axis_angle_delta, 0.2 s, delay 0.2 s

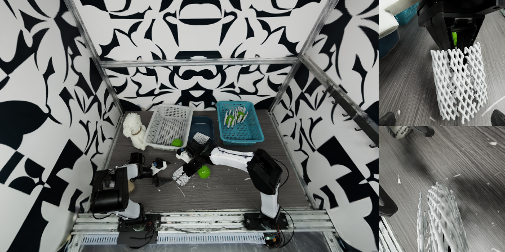R 221 92 65, -13 55 -82, 64 -58 -50, 0. L 230 174 72, 18 -92 -34, -98 -16 -7, 91. Camera -127 63 907, 63 0 -78, -1 -100 0

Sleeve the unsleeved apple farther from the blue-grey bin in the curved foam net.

right position: 0.1 1.3 0.0; rotation: -0.96 -0.24 -0.16 11.0
left position: -3.1 2.6 1.4; rotation: 0.67 0.69 -0.26 7.4; gripper: 9.1
